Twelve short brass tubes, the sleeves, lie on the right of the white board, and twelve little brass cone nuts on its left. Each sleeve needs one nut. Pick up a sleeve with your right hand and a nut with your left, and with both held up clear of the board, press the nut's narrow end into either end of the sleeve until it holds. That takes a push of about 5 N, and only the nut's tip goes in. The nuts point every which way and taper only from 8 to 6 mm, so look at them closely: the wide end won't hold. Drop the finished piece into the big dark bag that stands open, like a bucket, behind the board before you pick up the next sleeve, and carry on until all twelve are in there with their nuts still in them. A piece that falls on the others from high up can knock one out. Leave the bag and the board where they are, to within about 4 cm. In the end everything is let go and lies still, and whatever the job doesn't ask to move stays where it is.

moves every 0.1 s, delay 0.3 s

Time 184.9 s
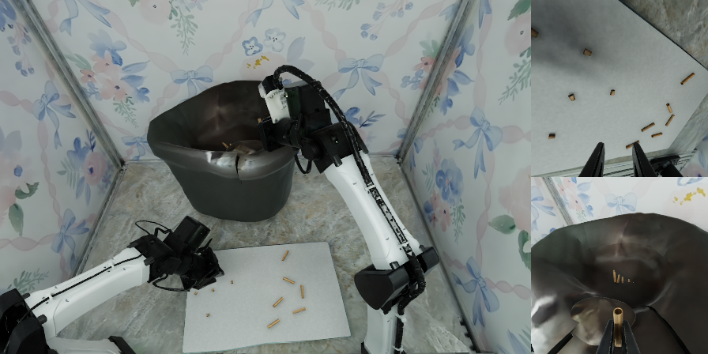C548 R492610391448547571584514552007 L458697332537591515579460547025

R489518545507506498494 L477526494489489520500
R488524542505505498494 L478528493489489520500
R488527539503504498494 L478529492490489520500
R489527535502504499494 L479528491490489519500
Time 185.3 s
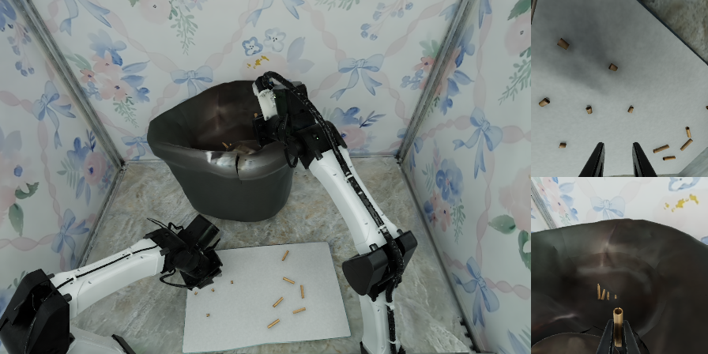C548 R489616404454544577587508548007 L455704334523597511579475556025

R491519527502503499494 L481521491492491516500
R493517522501503500494 L483512491494493513500
R494514519501503500494 L484505490496495510500
R494516518 L485504490497496509500
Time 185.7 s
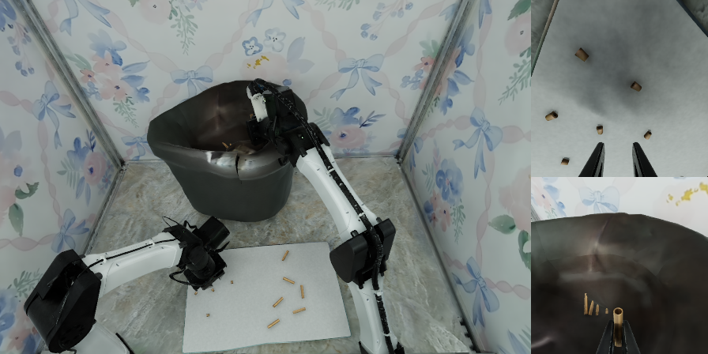C548 R486625413457545578589505546007 L452712335510599504576490564025

R494519517499502499494 L484504489496497508500
R494520516 L484504489496498508500
R495519514 L486504489496498507500
R497521511497502499494 L489504491497499505500
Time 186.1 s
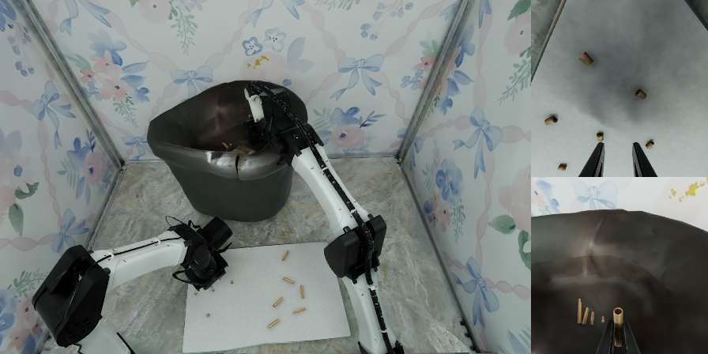C548 R484628417458544579589504546007 L452713335506600504575493566025

R497519511498502499494 L493504493497499504500
R497519511498502499494 L495504495
R497519511497502499494 L497503496
R498516510498502499494 L499502498
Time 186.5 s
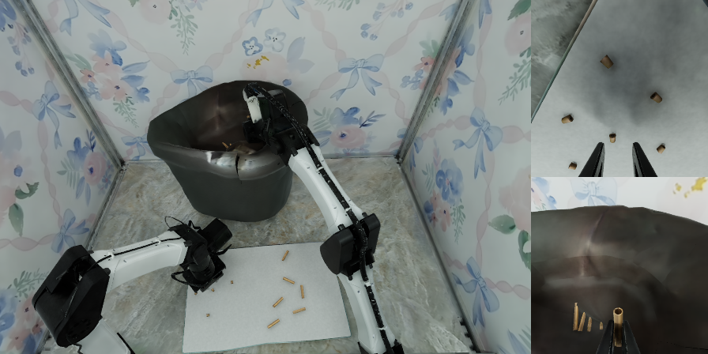C548 R483630420458545579589504546007 L449713333501600502574498568025

R498514508
R500515506498502499494
R500515506498502499494
R500515506498502499494
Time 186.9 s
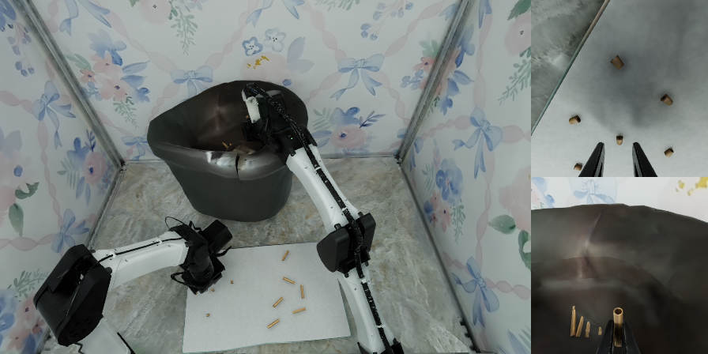C548 R482632421458545579589504546007 L448713332499600500573500568025

R500513505
R499511505
R499508504
R499503503
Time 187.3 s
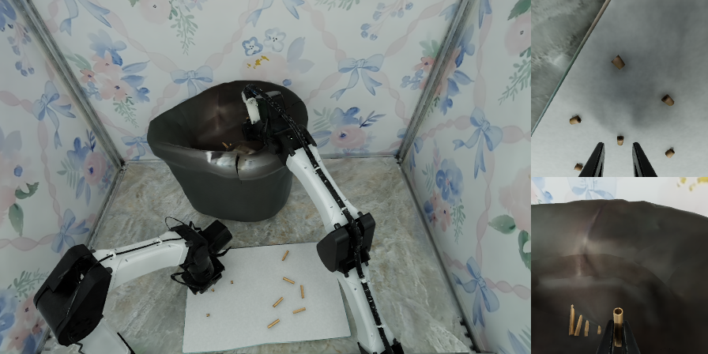C548 R482633421458546579589503545007 L448714332499600500573501568025

R499502502
R498503502
R498503501
R499502500
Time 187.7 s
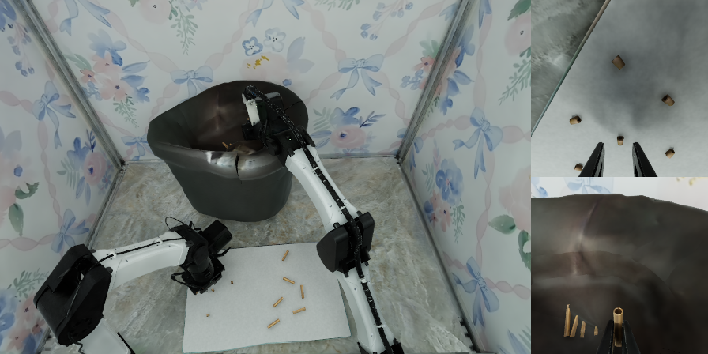C548 R483634422460546579590503544007 L448714332499600500573501568025

R500497499
R500495498
R500495498
R501495499
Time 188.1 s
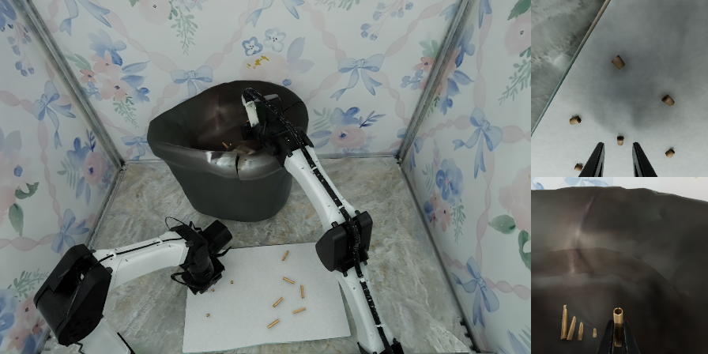C548 R482637423460547578590503544007 L448714332499600500573501568025

R501495499
R500495498500500500519
R500495498500500500519
R500497499500500500515
R500507500
R500512500497500498500
R499511500
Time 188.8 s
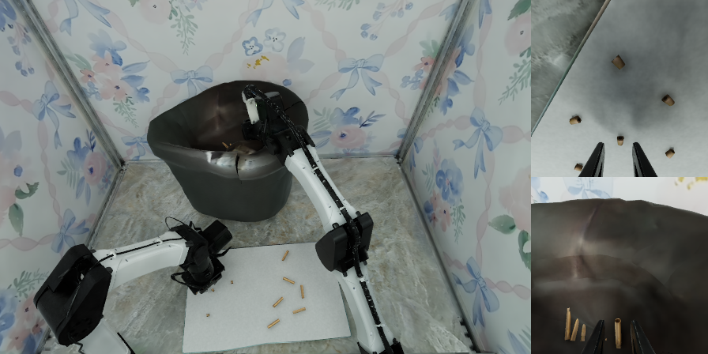C548 R482633423459545580590503544024 L448714332499600500573501568025

R502496495500500500500
R504480491504500502500
R507463486507500504500
R509447484511500505500
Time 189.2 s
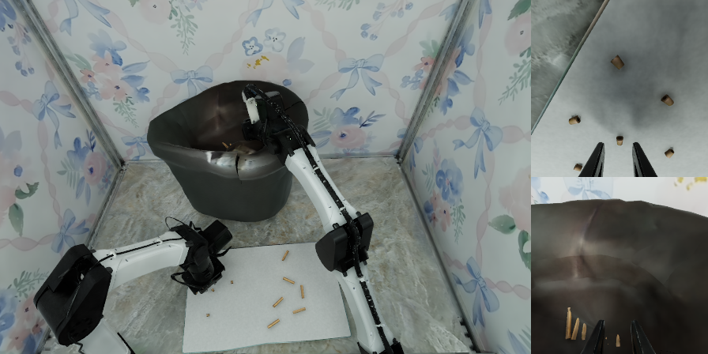C548 R482634422460546579590503544024 L448714332499600500573500568025

R514429478513500507500
R517424473513500507500
R518426469512500506500
R515440475510500505500
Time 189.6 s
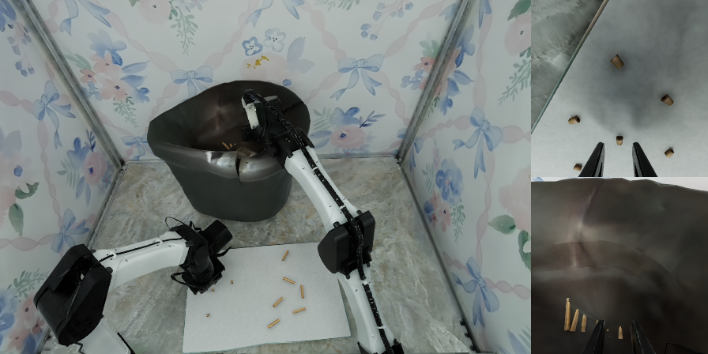C548 R483636420460549578590503544024 L448714332499600500573500568025

R517450470507500503500
R518460465504500502500
R520464458502500501500
R522461452501499500500
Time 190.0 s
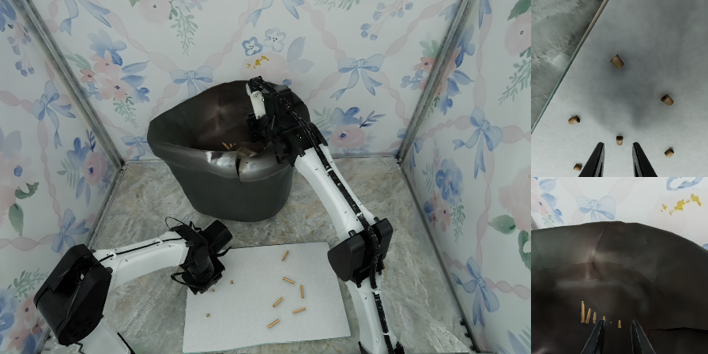C548 R486621414458541581590504544024 L448714332499600500573500568025

R522461449500499500500
R522467448499499499500
R522479448496499498500
R522488448494499497500
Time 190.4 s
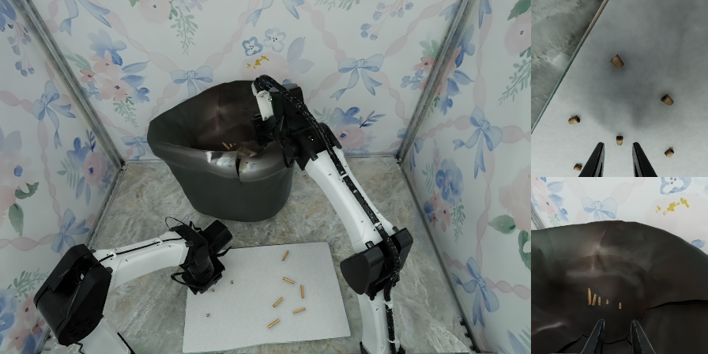C548 R491615404458543580589503545024 L448714332499600500573500568025

R522491449493499496500
R522498449492500496500
R522502449491501497500
R522508449490502497500
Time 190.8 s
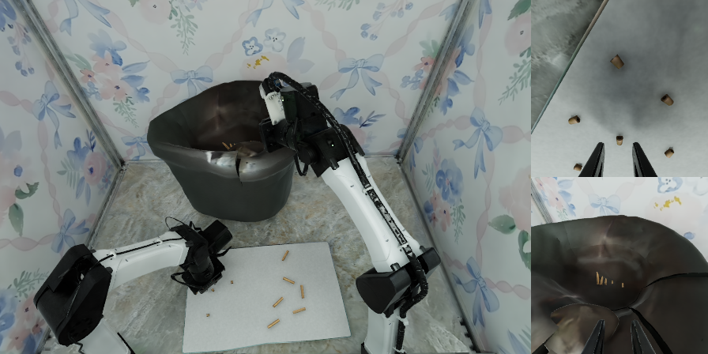C548 R496610390458548577589503546024 L448714332499600500573500568025

R522511452491503497500
R521515455491504497500
R520518457490504497500
R519520460490505498500
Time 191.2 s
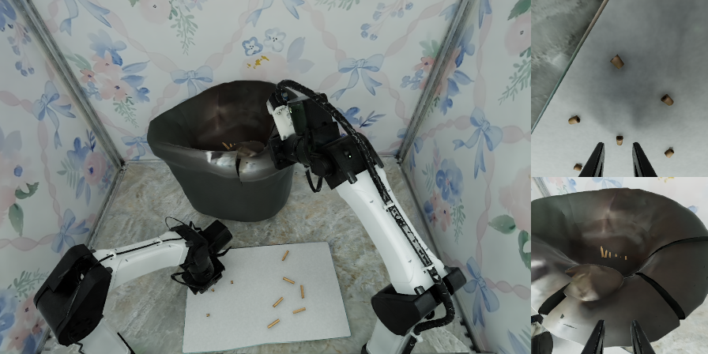C548 R501614377461558571589504545024 L448714332499600500573500568025

R519522462490506498500
R519524463491506498500
R518524465491506498500
R518525467491507498500
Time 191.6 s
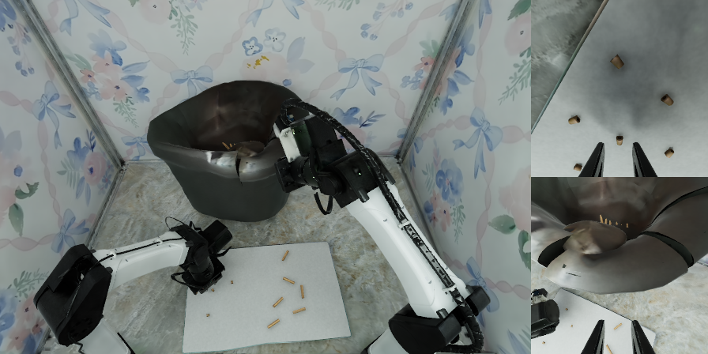C548 R505622365466568564591506542024 L448714332499600500573500568025

R517525469491507498500
R516528470491507498500
R516529471491507499500
R516529471491508499500
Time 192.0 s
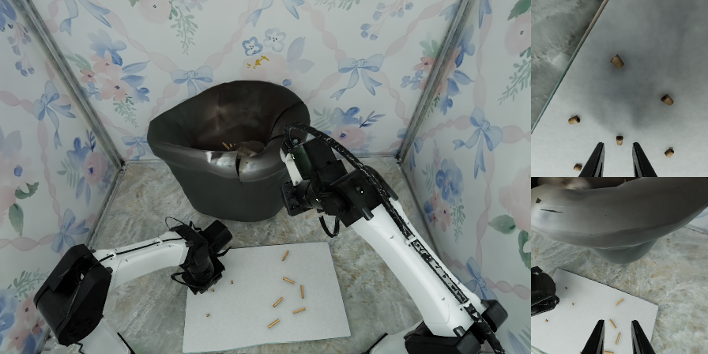C548 R508633356472578556593507537024 L448714332499600500573500568025

R515529472491508499500
R514529473491508498500
R513531474491508498500
R513532476491508498500 L500503500500501500500
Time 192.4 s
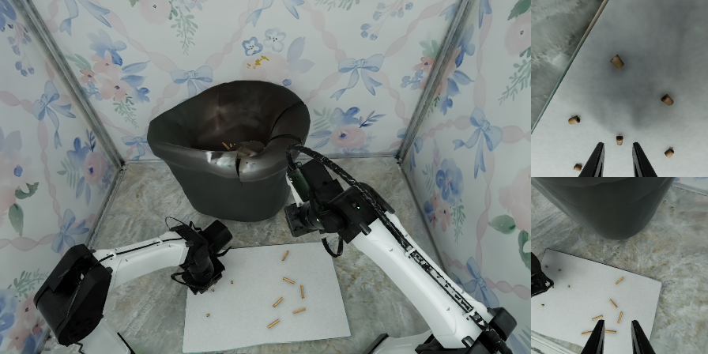C548 R512646348478585547595507531024 L448714332499600500573500568025

R512533476491508498500 L501506500
R511532478491508499500 L501509500500502500500
R509533480490507499500 L500510500
R507534483490508499500 L500510501
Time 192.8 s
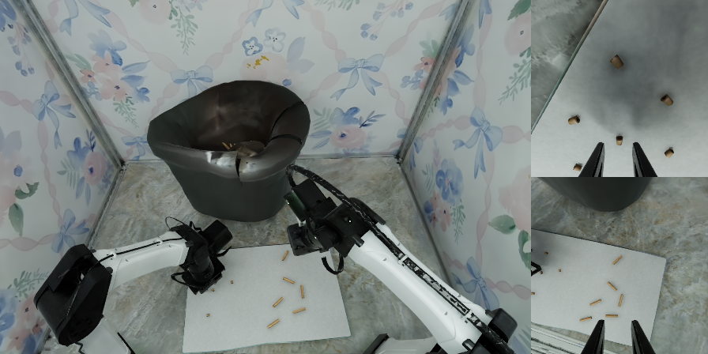C548 R514659341485592537597507524024 L448714332499600500573500568025

R504535484490507500500 L501509501
R500537488489507500500 L501507501
R497540491488507499500 L501504501
R495541493488507499500 L500502501
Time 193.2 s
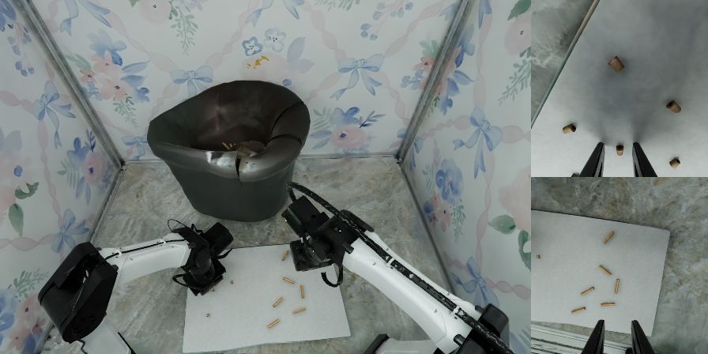C548 R517672335492596526599504516024 L448717332499600500574501567025

R495542494488507499500
R495541494488507500500
R495538496489507500500
R497527497492505501500
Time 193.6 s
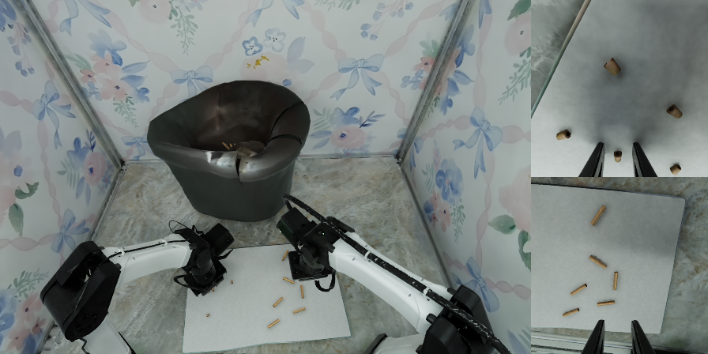C548 R517686332497599513600502508024 L449718333499600500574500567025

R499522498495504501500
R500518499497503502500
R501518498496503501500
R502517498496503500500
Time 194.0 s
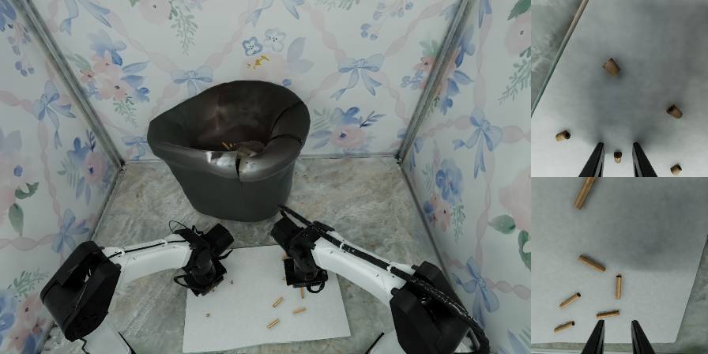C548 R515699332500600503600500504024 L449718333500600500574500567025

R502513499497503500500
R503511499498503501500
R503509498498503501500
R504509498497502500500
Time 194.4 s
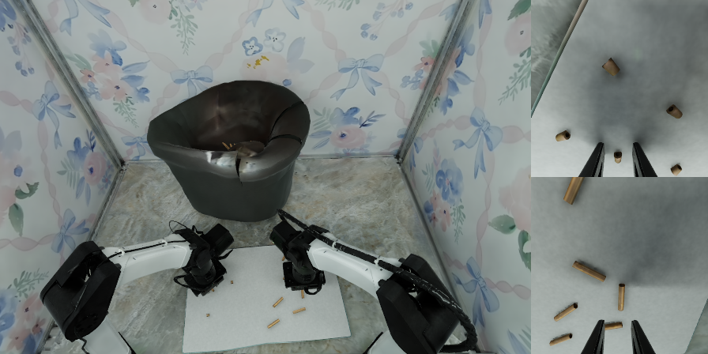C548 R515705332500600500600500502024 L449718333500600500575500567025

R504509498497502500500
R504509497497502500500
R505505497497502500500
R505502497
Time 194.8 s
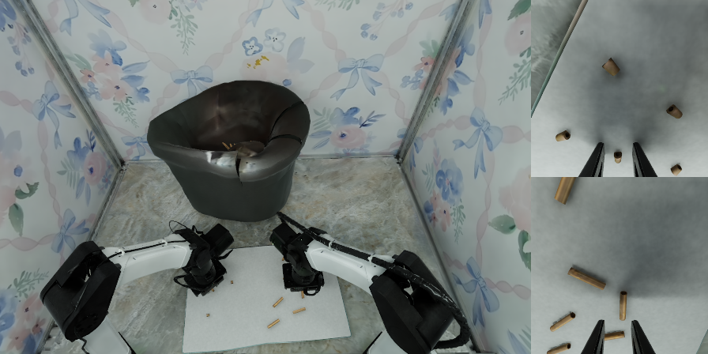C548 R514708332500600499600500501024 L449718333500600500575500567025

R505500497
R505500497
R505500497
R505500497
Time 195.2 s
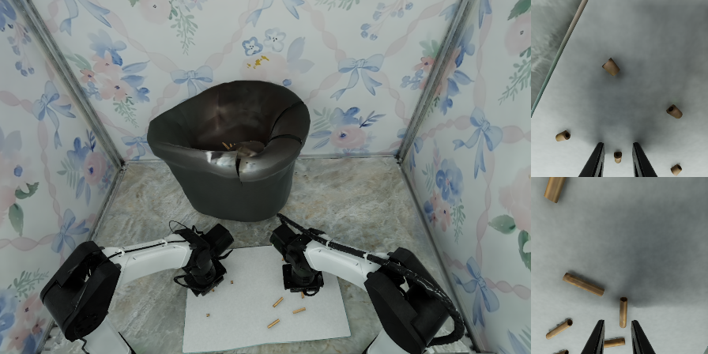C548 R514710332500600498600500500024 L449718333500600500575500567025

R504500496
R503500496
R503499496
R502499497
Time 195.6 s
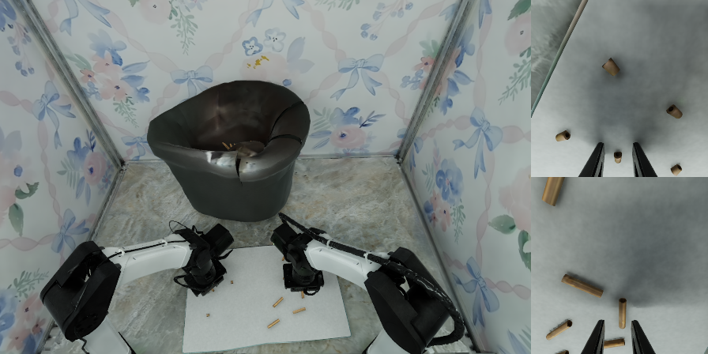C548 R515710332499600498600501499024 L449718333500600500575500567025

R502499498
hold
hold
R500498501
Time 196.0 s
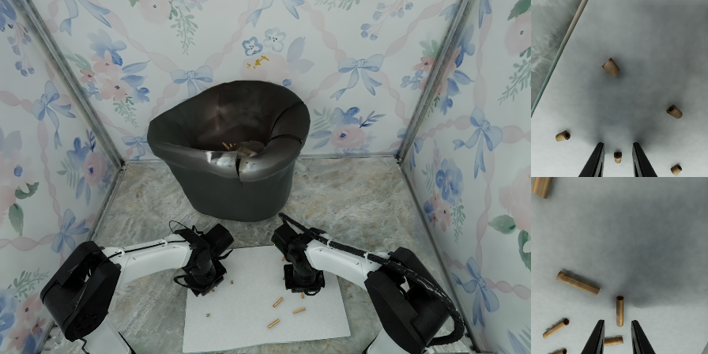C548 R515710331500600496600500499024 L449718333500600500575500567025

R499498501
R499498501
R499498501
R499498501
R499498501
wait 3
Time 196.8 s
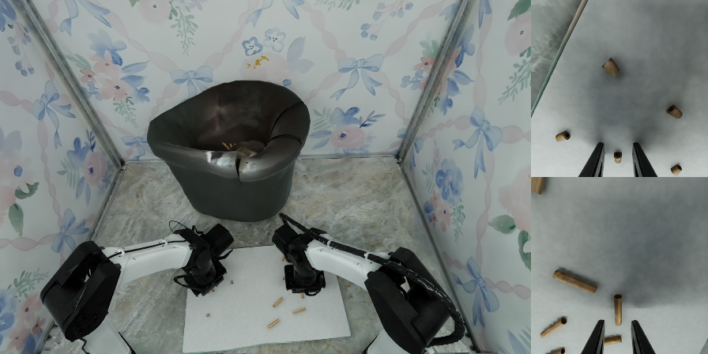C548 R516710331500600495600500499024 L449718333500600500575500567025

hold
R500504501
R500507501
R500509501
R500511501
R500513502
R499514502
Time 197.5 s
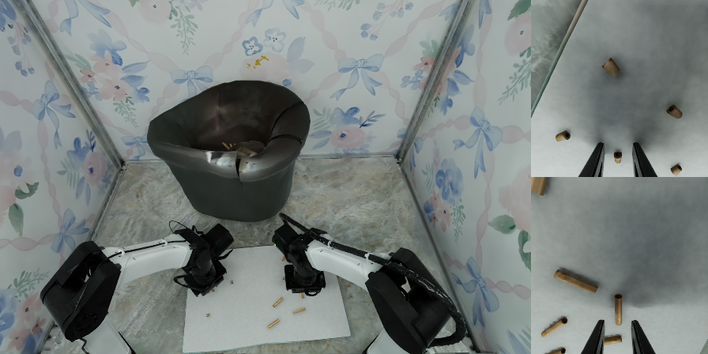C548 R516710331500600496600500499024 L449718333500600500575500567025

R500512502
R500510502
R500509502
R500509501
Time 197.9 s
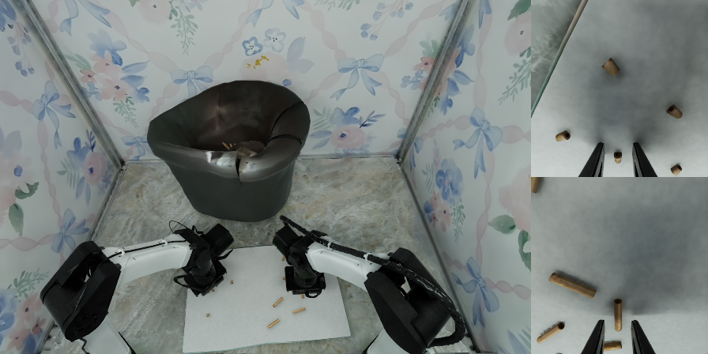C548 R516712331499600497600501499024 L449718333500600500575500567025

R501509500
R501507500
R501503500
hold
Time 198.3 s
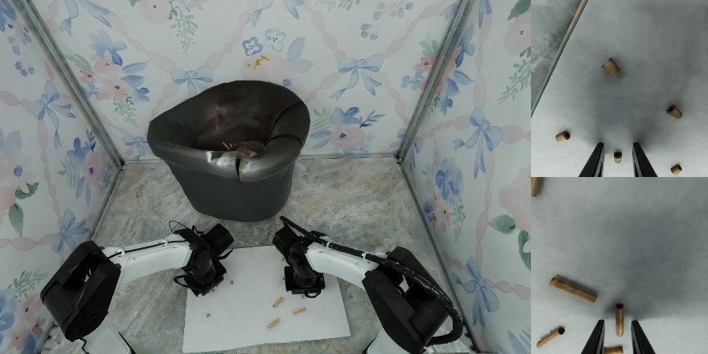C548 R516713331499600497600501499024 L449718333500600500575500567025

hold
hold
hold
R500500500500499500475 L500500500500500500481
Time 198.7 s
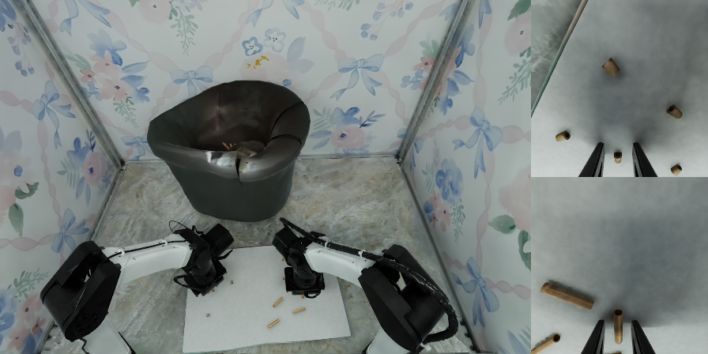C548 R516714331499600496600500499024 L449718333500600500575500567025

R500500500500499500475 L500500500500500500481
R500500500500499500492 L500500499500500500491
R500500500500499500494 L500497500
R500500500500499500494 L500497500
R500500500500499500494 L500497500
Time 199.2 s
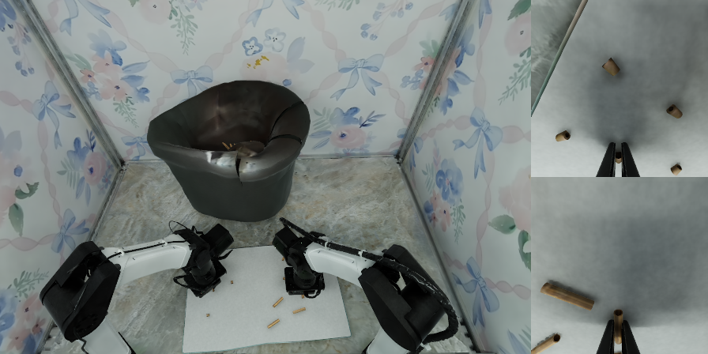C548 R516714331499600496600500499006 L449718333500600500575500567005

R496481499501499507494 L503479500503504494500
R492461498503498515494 L505461500507508488500
R487449497504497523494 L509450501510511482500
R483445496505496527494 L513445503512512477500
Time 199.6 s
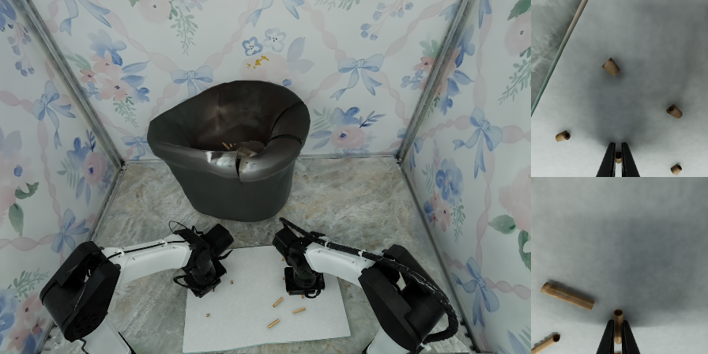C548 R516714331499600496600501500006 L449718332500600500575500566005

R479452493504495528494 L514453502511513477500
R477459491502494528494 L515461500510514478500
R476462491502494529494 L518463501511515477500
R476463491503494529494 L520461504513515475500
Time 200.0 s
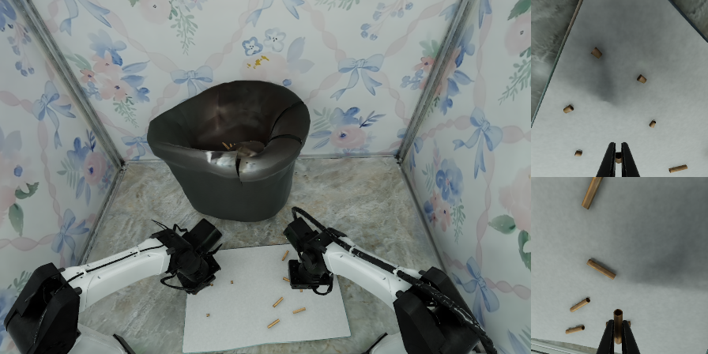C548 R514701332479598502598521501006 L450706332515598510579482559005

R474464490504494530494 L522459506514515474500
R471461492505493531494 L523458506515515473500
R470460493506493532494 L525457506516515473500
R469459494507494532494 L525456506516516472500
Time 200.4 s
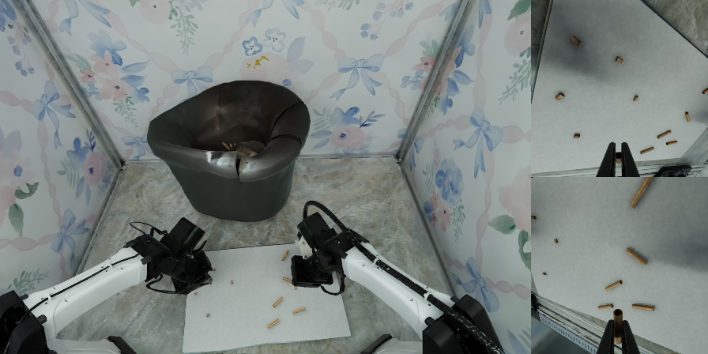C548 R510692329456590502590544505007 L451698331534593514580464548006

R469459494507494533494 L526454507517516472500
R468457494507495533494 L526452508518516471500
R467455495507495534494 L527451507518516471500
R467454495507495534494 L527449507519517471500
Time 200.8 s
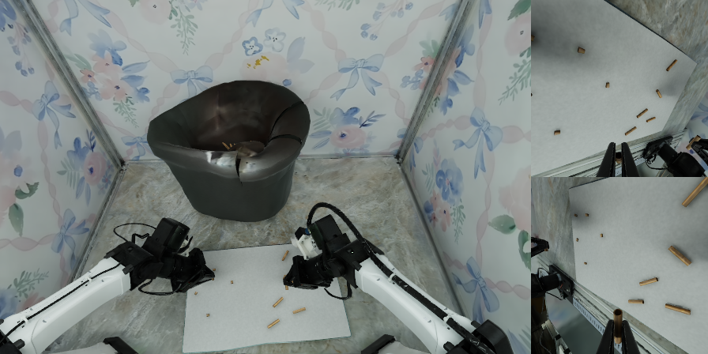C548 R504684326434575502575566510007 L455691331554582518575443535006

R467452495508495535494 L528447507520517471500
R466450494509494535494 L527446506520517470500
R465446494509494535494 L526445505521517470500
R465442496510494536494 L525444505522516470500
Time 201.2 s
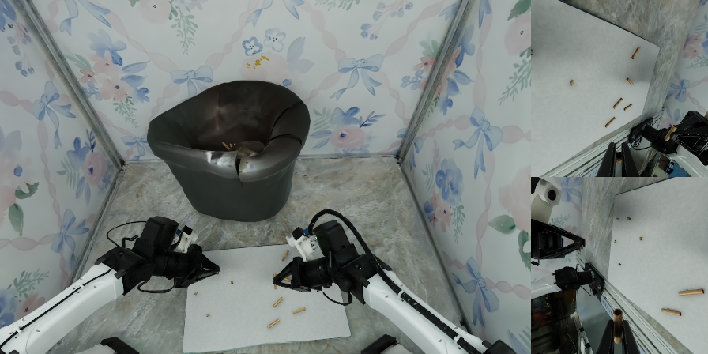C548 R498678324416554503554583513007 L460684332573566518563425520006

R463437501511494535494 L525443504522516470500
R464438505511495533494 L524444503521515472500
R471443506510496528494 L519450503518513476500
R484453502510497521494 L518451502517512477500
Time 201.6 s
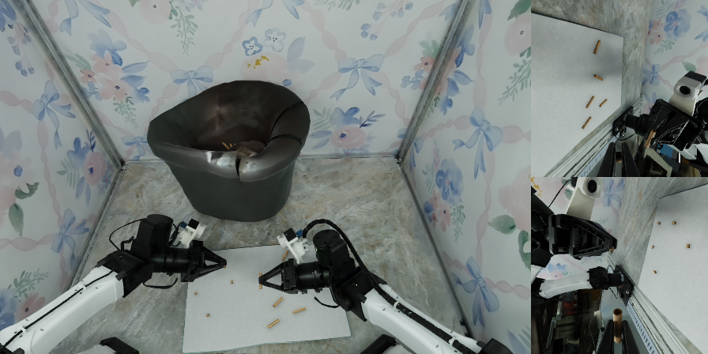C548 R489672323404529502529594517007 L466677333587547515546412505006

R493462498509498515494 L518453500517512477500
R497471496507499510494 L516455499516511479500
R498479495505498507494 L515457496515510481500
R498483494505498506494 L514458494515509483500
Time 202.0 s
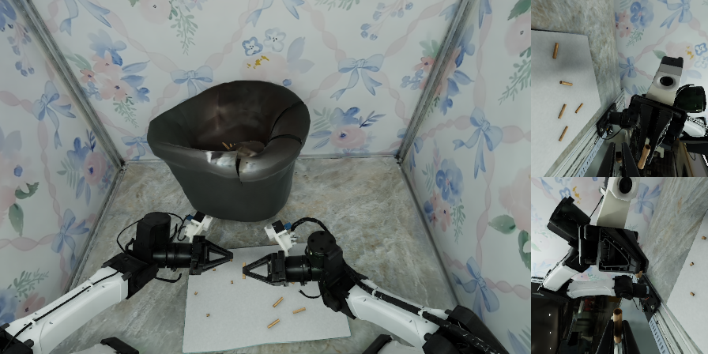C548 R481663326400510500509597521007 L471669334595528510529405492006

R498484494505498505494 L513462492514509485500
R499486495504499504494 L512466492512508487500
R500490497503499503494 L510468492511507488500
R501493498502500502494 L509469492511507489500
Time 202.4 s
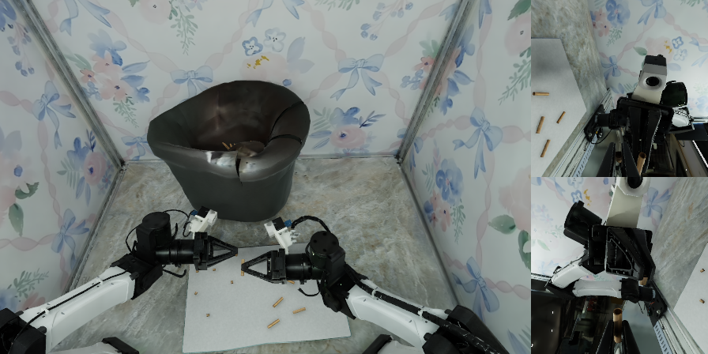C548 R481660325400505500505597523007 L475664334599515506516403484006

R500497499 L509470492511506489500
L507473493510506490500
L505475494509505492500
L502477495509504493500
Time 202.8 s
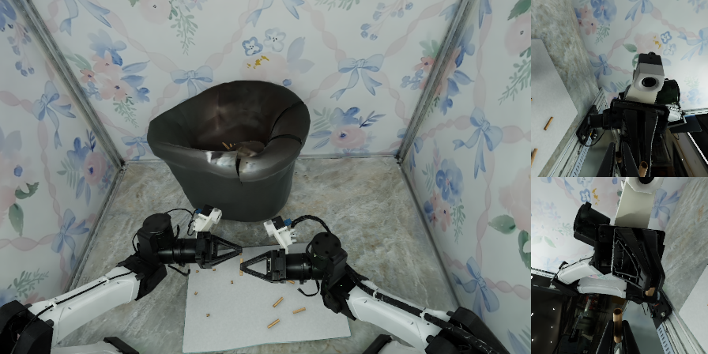C548 R481657324400502500502597526007 L478661333600508503509402480006

L502478495508504494500
L502479494508504494500
L502480495508504495500
L501482495507503496500
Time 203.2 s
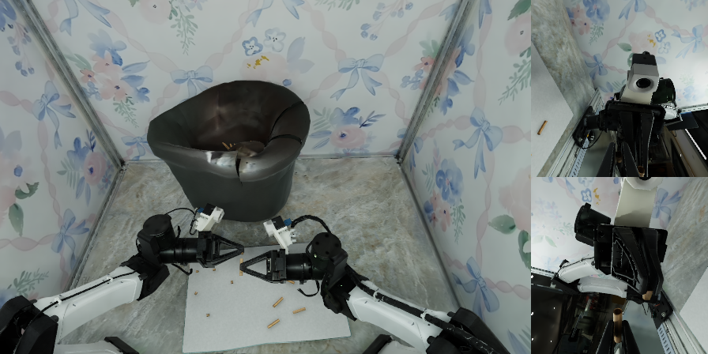C548 R480657324400502499501596526007 L479660333600505502505402479006

L501485497505502497500
L501487499504501497500
L500488500504500498500
L500491501503500498500
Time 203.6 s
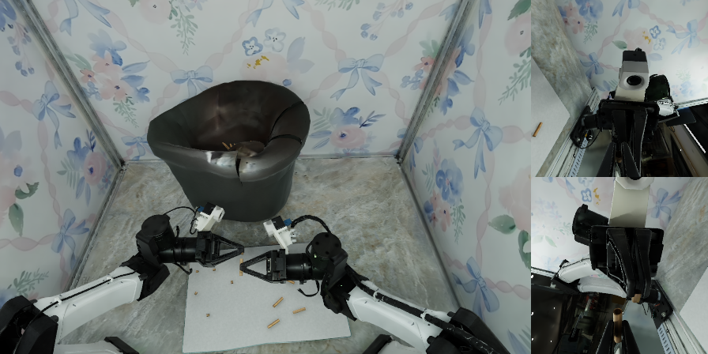C548 R480657324400502499501596526007 L479658332600503499502403476006

L500495500
hold
hold
L500502501
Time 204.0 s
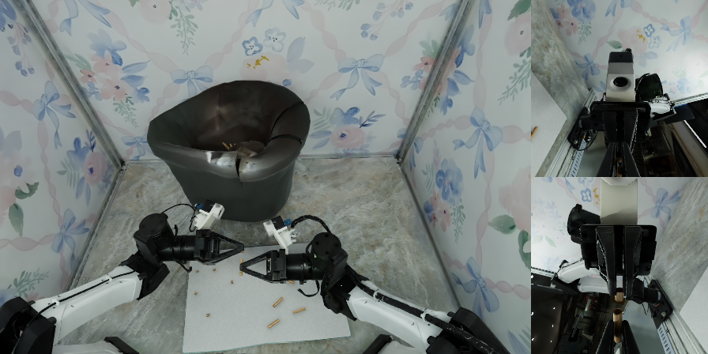C548 R480657324400502499502597526007 L479655332600500498500404472006

L500502501
L500502501
L500502501
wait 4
R500498503
R501497505 L500502501
R501497505
R500496505 L500502500
R500496505
R500496505
R500495505
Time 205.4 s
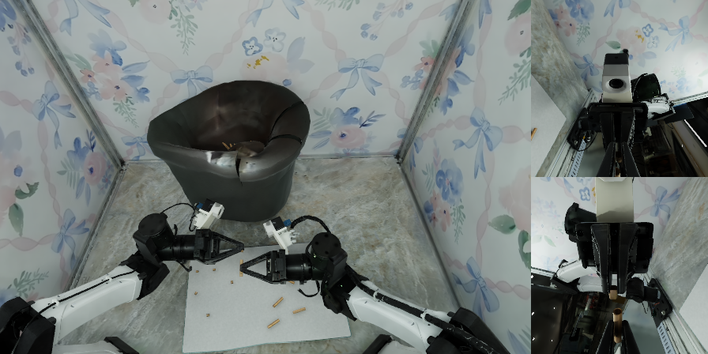C548 R480657324400502499502597525007 L479654332600500498499404471006

R500495506
R500495506
R500496505
R499499503
hold
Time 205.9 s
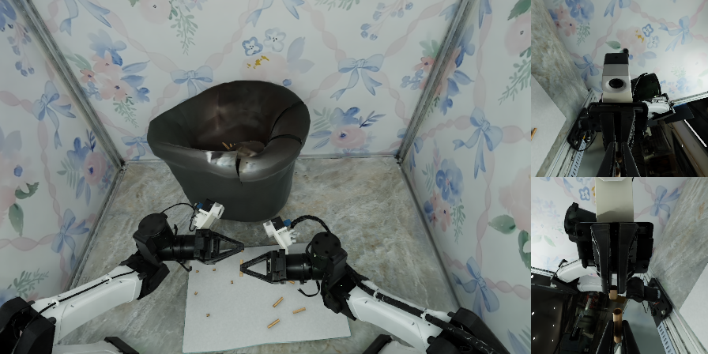C548 R481657324400502499502597525007 L479654332600500498499404471006

hold
hold
hold
hold
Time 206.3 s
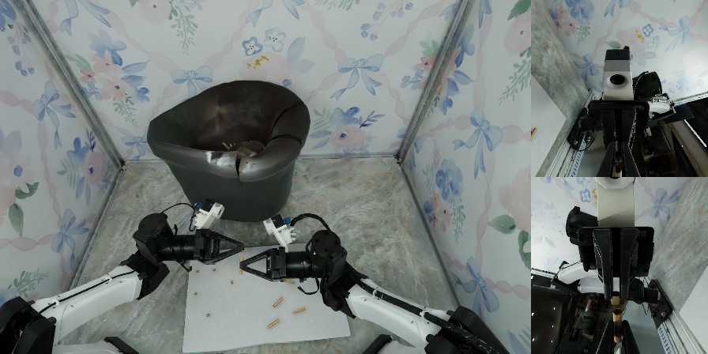C548 R480657325400502499502597525007 L479654332600500498499404471006

R501497503
R501496505
R501496506
R501499503
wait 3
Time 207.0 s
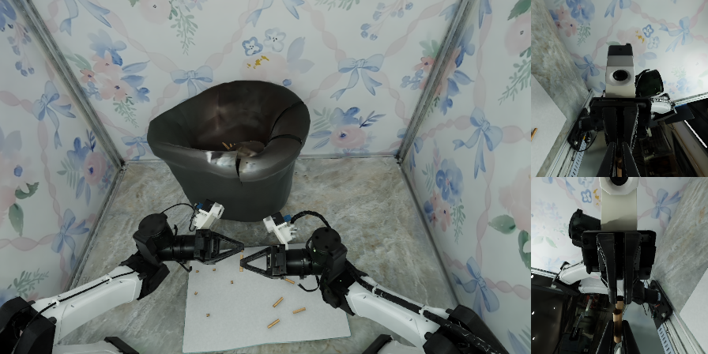C548 R481656326400502498502597526007 L479655332600500499500404471006

hold
R502493513502507502494 L500505488498506502500
R505487525504513503494 L501509475496513503500
R508481537506520505494 L500513463493519504500
R511475546508525507494 L499516453492525504500
R511475544509524507494 L498515456493523504500
R511475544509524507494 L498514457493523504500
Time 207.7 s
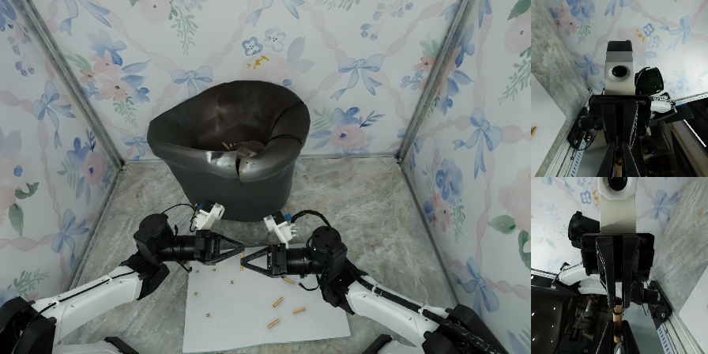C548 R481656327400502499502597525007 L480655331600500497500404472006

R511474543509524507494 L498514457493523504500
R508479534507518505494 L499511466495517503500
R506483527506514504494 L499508473496513502500
R504485522505511504494 L500506479497510502500
